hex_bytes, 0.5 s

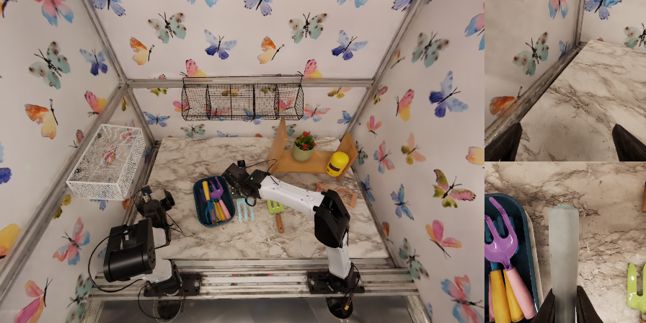R 2 765 445, -10 86 49, 99 3 15, 20. L -381 801 430, -44 30 85, 88 -2 47, 93. Camera 902, 0 79 62, 100 0 0

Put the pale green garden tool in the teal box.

8E249090E8CB86A7B4FFF800800800800800800000
